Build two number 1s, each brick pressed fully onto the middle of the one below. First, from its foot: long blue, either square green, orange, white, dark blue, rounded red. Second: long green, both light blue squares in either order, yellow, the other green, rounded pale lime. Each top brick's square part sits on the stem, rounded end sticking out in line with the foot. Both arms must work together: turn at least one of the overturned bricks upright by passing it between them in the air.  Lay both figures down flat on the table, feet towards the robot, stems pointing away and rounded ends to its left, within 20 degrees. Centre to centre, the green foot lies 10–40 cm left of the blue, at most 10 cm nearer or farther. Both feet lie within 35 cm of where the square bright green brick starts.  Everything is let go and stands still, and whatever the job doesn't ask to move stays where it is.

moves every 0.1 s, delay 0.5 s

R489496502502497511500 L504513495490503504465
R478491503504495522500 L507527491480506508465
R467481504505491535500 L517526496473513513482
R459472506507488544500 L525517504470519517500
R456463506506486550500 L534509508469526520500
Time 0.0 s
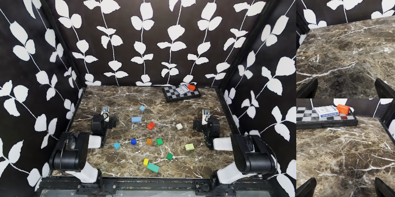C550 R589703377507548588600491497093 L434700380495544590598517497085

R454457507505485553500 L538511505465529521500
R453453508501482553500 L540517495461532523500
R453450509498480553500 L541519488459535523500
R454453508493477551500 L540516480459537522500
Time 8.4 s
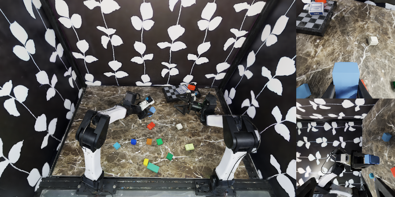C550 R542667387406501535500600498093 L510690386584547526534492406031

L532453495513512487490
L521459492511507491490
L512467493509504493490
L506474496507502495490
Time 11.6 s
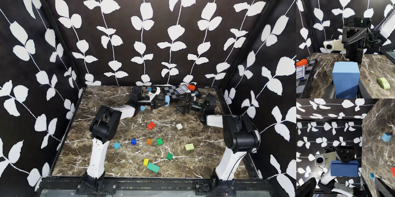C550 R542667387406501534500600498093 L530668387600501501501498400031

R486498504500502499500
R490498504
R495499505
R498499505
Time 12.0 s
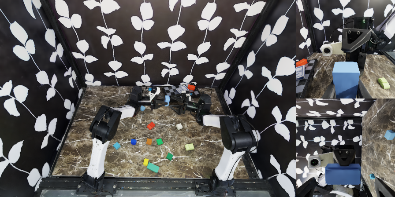C550 R532667386405502532501600498093 L530668387600501501501497400031

R500499505
R501499505
R501499504
R501499504
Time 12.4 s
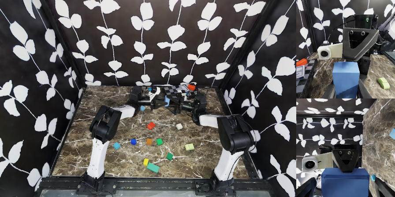C550 R527667386405502532502600499093 L530668387600501501501497400031

R501499503499501500460
R501499503500500500460
R500500502500500500460
R500498501500500501460 L500503500
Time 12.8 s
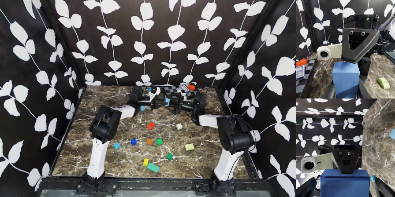C550 R527667386406502533502600499093 L530668387600501501501497400031

R500498501500500501460 L500503500
R500498501500500500460 L500503500
L500502500
L500502500
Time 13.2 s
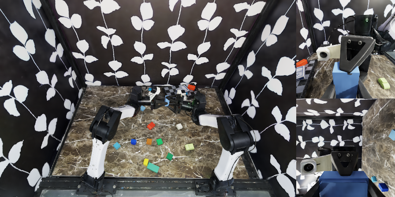C550 R527667387406503533502600498063 L530668387600501501501498400031

L500502500
L500502500
L500502500
L500502500
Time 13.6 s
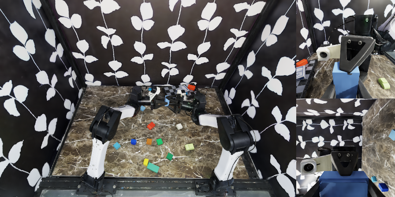C550 R527667387406503533502600498063 L530668387600501501501498400031

L500502500
L500502500
L500502500
L500502500
L500502500
L500502500
L500502500
L500502500
L500502500
hold
L500502500
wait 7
L500501500500500500522
L500501500500500500522
L500501500500500500519
R501503497
R501506496 L500497500
R500506496 L500497500
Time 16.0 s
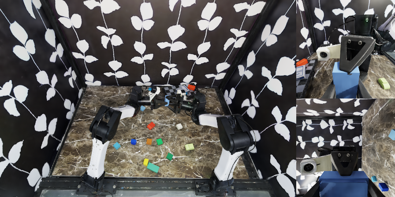C550 R527667387406503533503600497063 L530668387600501501501497400032

R508519495495502495490 L489499503500495501500
R517531496491505491490 L478502507499491502500
R517540490488508482490 L464511501494479507500
R516541488488509476490 L452510497493469511500
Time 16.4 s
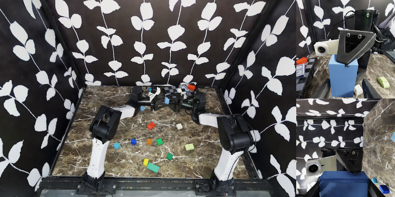C550 R527665388406502534502600500063 L530669387600502501501496400051

R514544481488510467490 L443511484492460517507
R515551477486511461490 L441513478492455520507
R515557472483512454490 L436526468488452524500
R517558469482513449490 L432539463485449526500
R520554468483514446490 L431544457483448526500
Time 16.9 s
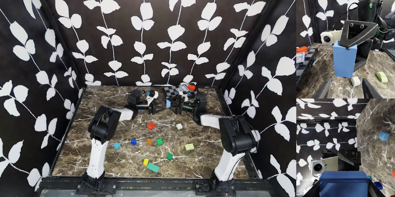C550 R531672387409516539513599492063 L522680383599512513514484402051

R523551466483515444490 L427545455483447526500
R525549464483515444490 L427540456484448524500
R527547463483516443490 L428536455486449523500
R525550464482516444490 L440529460489457519500
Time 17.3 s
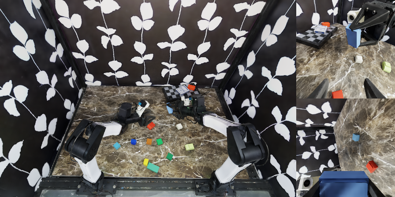C550 R533685379431557545552582475063 L502690366576541550560482422058

R524554462481516444490 L450525464492464516500
R513554473487512457490 L463516477495474512500
R502549486493507470490 L474508486498482508500
R508540491495505481490 L481500496501487504500
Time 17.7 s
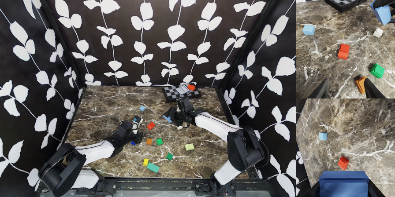C550 R531694371465584543578551464063 L488701350545563564586489450058

R515532492496504486490 L486496501503490502500
R518519493497503490490 L490494503503493501500
R516513493497503492490 L492493504503494500500
R515513492496502492490 L492493504503495500500
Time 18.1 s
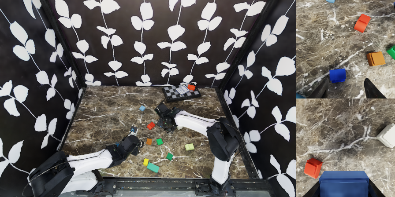C550 R528710363505594533588511454063 L481708338522573564595499470058

R515513491496502492490 L493493504503495500500
R515513491496502492490 L494494503503496500500
R515513491496502492490 L496496502502497500500
R514512491496501493490 L497498502
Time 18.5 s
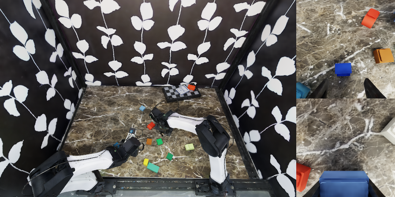C550 R528715364510594532588507453063 L479709338517574565597500474058

R511508492496501495490
R506503495498500497490
R503500498
hold
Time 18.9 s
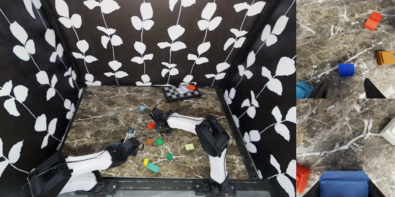C550 R529716363512594532587505452063 L477707338515572567598501478058

hold
hold
hold
R499503501
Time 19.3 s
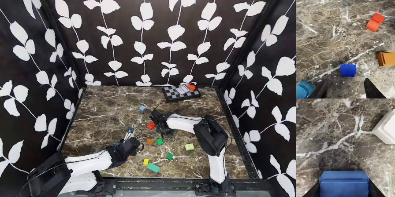C550 R531718361517594529587499451063 L477707339514572568598501478058

R499506501
R499505501
R498504502
R497502503500500501530
R497502503501500501530
R497501503501500501526
R497500503
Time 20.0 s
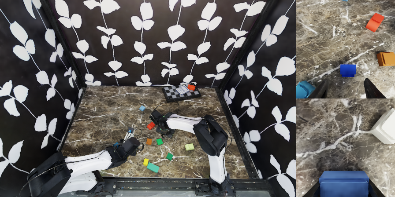C550 R532719361518594528587498451063 L477707339514572568598501478058

R497500503
R497500503
R498500502
R502491495497500498500
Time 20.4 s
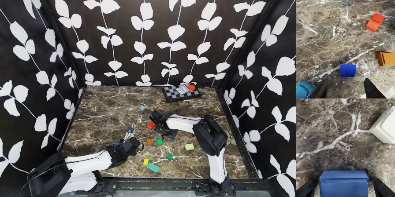C550 R532719361518594528587498451091 L477707339514572568598501478058

R507483488493501494500
R499461489493498494500
R491443493494495495500
R470433497500480501466
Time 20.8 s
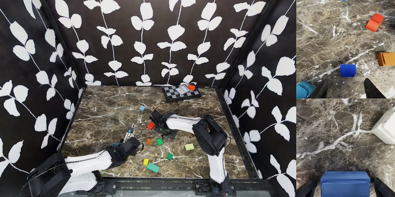C550 R532719361518594528587498451091 L477707339514572568598501478058

R455431496504466505466
R458451482504455505481
R463465474504450506500
R477487465503450505500
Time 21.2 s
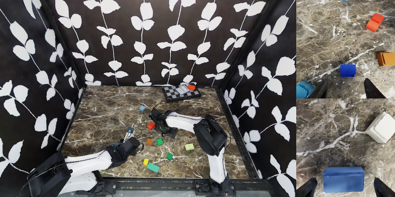C550 R531711362520594526587494451091 L477707339514572568598501478058

R485504459502451504500
R494517462501462504500
R498521468501472505500
R498518480500483505500
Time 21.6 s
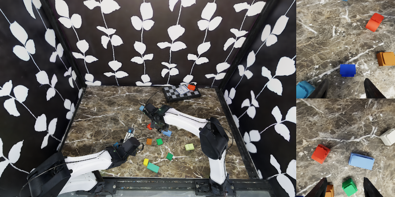C550 R518697359506594535599499485058 L477707338514572568598501478058

R498513489500490504500
R492502496501493505500
R491496498501495506500
R492494497500496505500
